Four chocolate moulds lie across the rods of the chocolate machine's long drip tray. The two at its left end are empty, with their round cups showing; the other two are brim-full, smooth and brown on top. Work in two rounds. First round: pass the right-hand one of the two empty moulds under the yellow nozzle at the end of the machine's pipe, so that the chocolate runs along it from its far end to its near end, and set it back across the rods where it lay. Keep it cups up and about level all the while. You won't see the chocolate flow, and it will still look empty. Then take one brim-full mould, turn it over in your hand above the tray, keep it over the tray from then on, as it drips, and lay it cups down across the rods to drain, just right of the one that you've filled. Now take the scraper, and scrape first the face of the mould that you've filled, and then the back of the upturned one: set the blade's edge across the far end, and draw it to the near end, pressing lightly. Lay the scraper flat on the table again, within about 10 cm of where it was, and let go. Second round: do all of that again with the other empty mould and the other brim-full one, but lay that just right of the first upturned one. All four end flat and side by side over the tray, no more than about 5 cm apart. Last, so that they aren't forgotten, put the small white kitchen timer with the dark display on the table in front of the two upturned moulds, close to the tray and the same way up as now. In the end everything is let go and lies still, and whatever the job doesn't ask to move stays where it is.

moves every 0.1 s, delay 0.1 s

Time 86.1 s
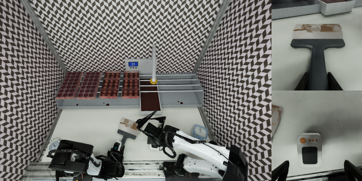C551 R529700312507595531598498482092 L472719310537537585592498461034

L493439505500498500490
L488427509501496502490
L481418514500495505490
L472417518500494507490
L463422519499494510490
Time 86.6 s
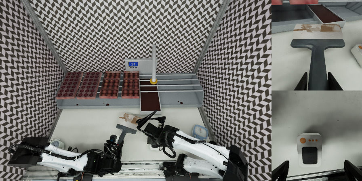C551 R529700312507595531598498482092 L472693312539539583592489462034

L458428519499495512490
L450439519498495512490
L445447520498494510490
L437459520497493509490
L434465520496493507490
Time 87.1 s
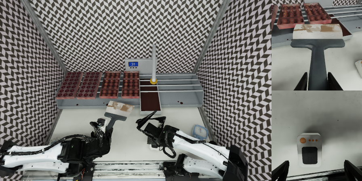C551 R529700312507595531598498482092 L457668320529546584595493471034

L433469520496494505490
L435468518496495504490
L439467517497498503490
L445465516497500502490
L450464517498503502490
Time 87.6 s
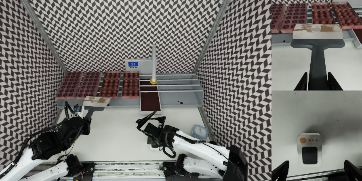C551 R529700312507595531598498482092 L426659329509555583600496492034

L457462517499507501490
L463461523500510501490
L466462529502512501490
L467465541504512501490
L465467550506511502490
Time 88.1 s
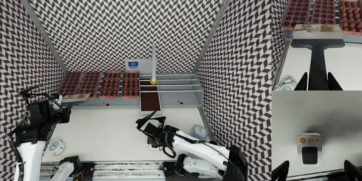C551 R529700312507595531598498482092 L399653338498567574600495507034

L462469561507509503490
L457470569509506504490
L453466574511504506490
L450465577512501506490
L453467578511500507490
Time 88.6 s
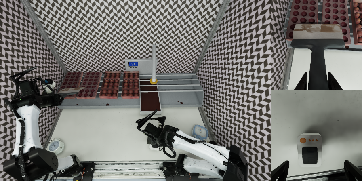C551 R529700312507595531598498482092 L380654361503574567600491504034

L459470577510500506490
L470475574508500506490
L479479572507500505490
L491484562505499505490
L500487555503500504490
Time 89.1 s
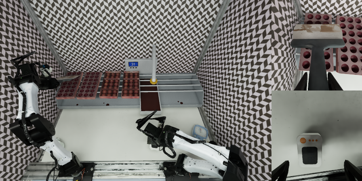C551 R529700312507595531598498482092 L364654391501573568600494505034

L504486540503499503490
L502484529503498502490
L501483514504498502490
L501481506504498502490
L501481503505498502490
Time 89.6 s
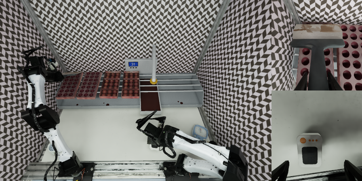C551 R529700312507595531598498482092 L365656404502575566600495503034

L501479504506498503490
L500479506507499503490
L500479506507499503490
L499479506507499503490
L499481506506499503490
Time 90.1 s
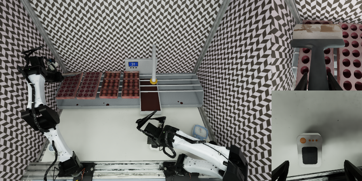C551 R529700312507595531598498483092 L365656404501575566600495505034

L500485505505500502490
L501491503503500501490
L501497501
hold
hold
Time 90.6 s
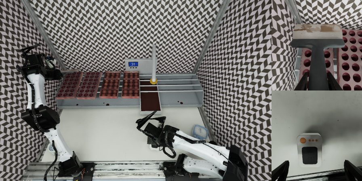C551 R529700312507595531598498483092 L365651405499572569600497505034

L501504500
L501509502498500500490
L501520504495500500490
L502527504493501500490
L500535506491500500490
L499542507489500499490
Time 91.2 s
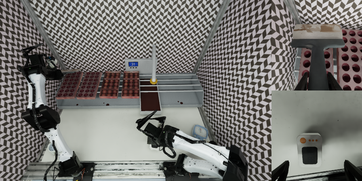C551 R529700312507595531598498483092 L366652406498573569600498505034

L498542504489500499490
L498535500489500499490
L498521488490500499490
L498513479489500499490
L498512468488501499490
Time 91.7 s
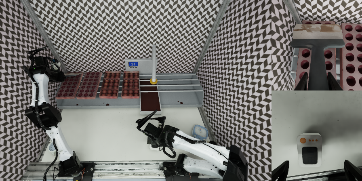C551 R529700312507595531598498483092 L365660408498577564600497506034

L500510458486501499490
L500511446485501499490
L499510438485501499490
L498511435486501499490
L498512436488501499490
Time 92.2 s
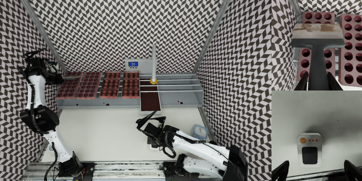C551 R529700312507595531598498483092 L366658397498580560600498506034

L498513438489501499490
L499513440489501499490
L500513442490502499490
L501513443490502498490
L502513441490502498490
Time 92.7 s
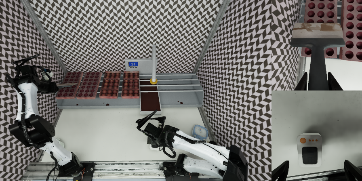C551 R529700312507595531598498483092 L365657377497583556600499507034

L503513441491502498490
L505513441491502497490
L507514441492503497490
L507508442494503497490
L509502443497504496490
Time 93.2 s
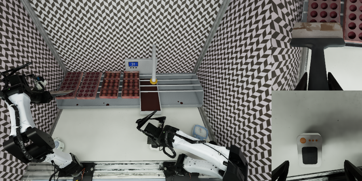C551 R529700312507595531598498483092 L363656359495583555600500508034

L513489446502504496490
L519478451508505496490
L538478466509505496490
L555483478509506495490
L574495493506506493490
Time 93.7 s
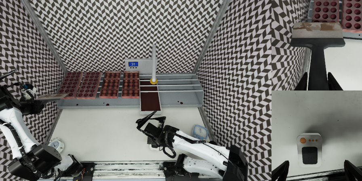C551 R529700312507595531598498483092 L366646341491578562599504510034

L582503502504504491490
L581506506503500492490
L572505507502494493490
L564504511502490495490
L559503516502487497490
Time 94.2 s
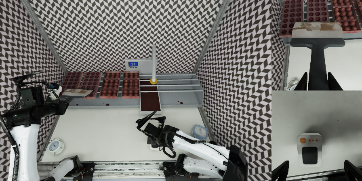C551 R529700312507595531598498483092 L404643342506572570600499492034

L555505527502487498490
L553506536501488499490
L552504546502489500490
L555498550504492500490
L558495551506496500490
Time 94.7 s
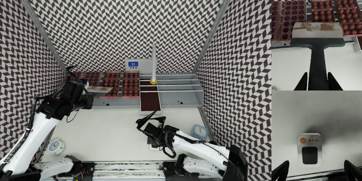C551 R529700312507595531598498483092 L434646352509573568599497490034

L561495551506499500490
L562497550505501501490
L564499550504502501490
L563502550503502502490
L561504549503503502490
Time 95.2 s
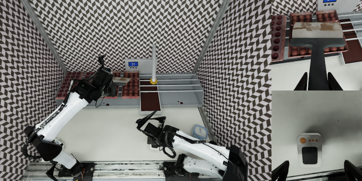C551 R529700312507595531598498483092 L463645371515569571599495484034

L545511551503502503490
L530519551502501504490
L512527553501500505490
L501529556502499505490
L494527548501499504490
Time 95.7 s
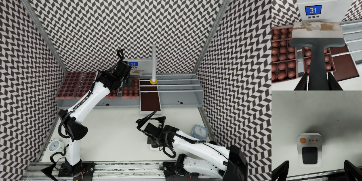C551 R529700312507595531598498483092 L482649391519566573598494480034

L493521538501500504490
L497512522501501503490
L500506512501501502490
L499505507
L498506506
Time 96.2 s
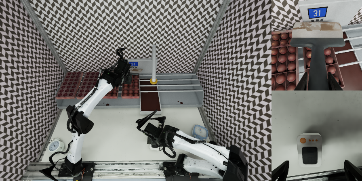C551 R529700312507595531598498483092 L481653401517565574598495481034

L498508506500501503490
L497509506500500503490
L497509505500500503490
L497509504
L497509503498499503490
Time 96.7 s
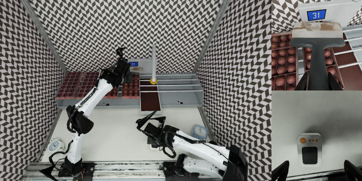C551 R529700312507595531598498483092 L481653402518564575598496480034

L497509501498499502490
L497506500
L497499498
L497497498
L497496498
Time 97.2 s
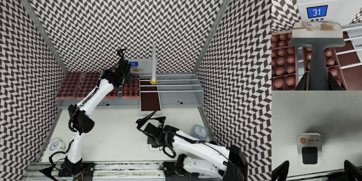C551 R529700312507595531598498483092 L481656403517566573598497480034

L497496498
L498496498
L498496498
L499496498
L499495499
L499495499
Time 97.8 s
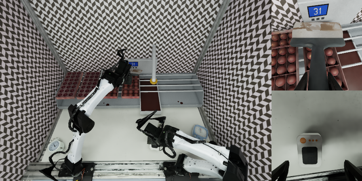C551 R529700312507595531598498483092 L481657403516566573598498481034

L499495499
L499500500500500500490
L499505501499500500490
L499516503497500500490
L499526505494500500490
L501531506493501500490
L504532507493501499490
L507536504492502500490
L510539502491502500490
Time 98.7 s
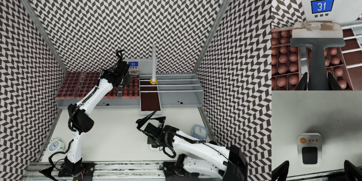C551 R529700312507595531598498483092 L478660404515569571598498482034

L510535493490502501490
L509529486489501501490
L508522475488501502490
L508516467488501501490
L507512456487502502490
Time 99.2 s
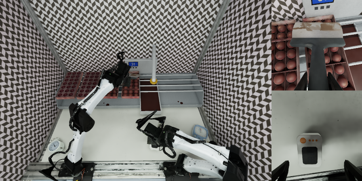C551 R529700312507595531598498483092 L478664403514572568599497483034

L506510444485503503490
L504509439485503503490
L503509439485502503490
L501509440486501503490
L501509441486501503490
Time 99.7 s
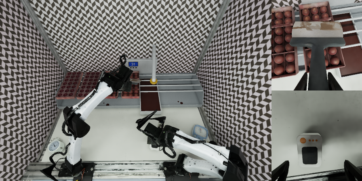C551 R529700312507595531598498483092 L480661387514578561598497482034

L500509441487501503490
L500509441487500503490
L499510442488500503490
L498511442490500502490
L497512443492499502490
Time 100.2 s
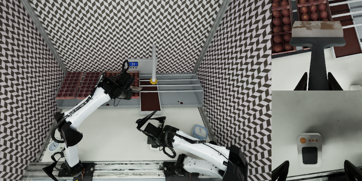C551 R529700312507595531598498483092 L480659368514582556598496481034

L497512443493499502490
L498503445497499501490
L496494447501498501490
L494483445505498501490
L491472446509497500490
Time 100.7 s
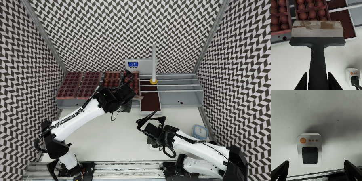C551 R529700312507595531598498483092 L481657347516582555598495479034

L488481449509496500490
L485496454507496502490
L485509463505495504490
L488526474506497504490
L491536481509498502490
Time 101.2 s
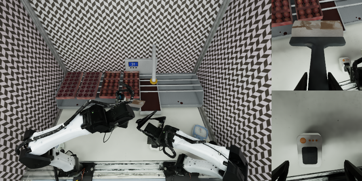C551 R529700312507595531598498483092 L479650326521576562597493476034

L492541485510499501490
L498537489512500497490
L504534493514500495490
L504536495515501494490
L505525498513500495490
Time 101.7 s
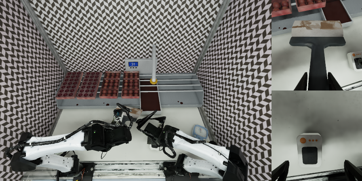C551 R529700312507595531598498483092 L475668318521570568596497473034

L505525498513500494490
L506525497514501494490
L503534494514502495490
L502526496512501496490
L505525496512501495490
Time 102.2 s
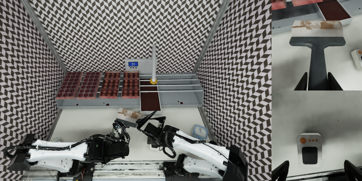C551 R529700312507595531598498483092 L474683315527560575595497468034

L506525496513501494490
L504534493514503496490
L503526496511502498490
L507527496509503499490
L512527496508503498490
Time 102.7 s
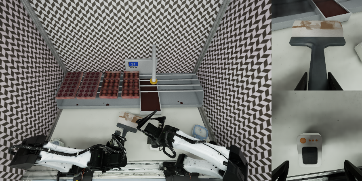C551 R529700312507595531598498483092 L475695312533551579593496464034

L510531494508504499490
L510536494506505501490
L512531495505505500490
L513526496504505499490
L510523496504504499490
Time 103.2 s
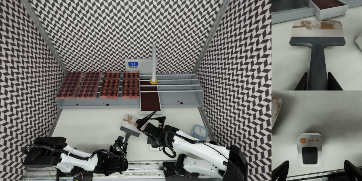C551 R529700312507595531598498483092 L478708311538547580591496459034

L507520496503504500490
L505519496502503501490
L503515496502503501490
L501515497502502502490
L499516497502502503490
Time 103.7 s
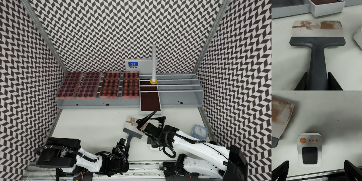C551 R529700312507595531598498483092 L481713310542544579590494456034

L497517497502502504490
L496518497501501505490
L496517497501501505490
L496517498501501505490
L496514498501501504490
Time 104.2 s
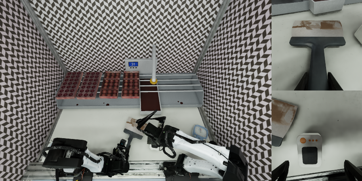C551 R529700312507595531598498483092 L482717310542544579589494456034

L496511498501501504490
L495510498501501504490
L494510498501501505490
L493511498501501506490
L493511498501501506490
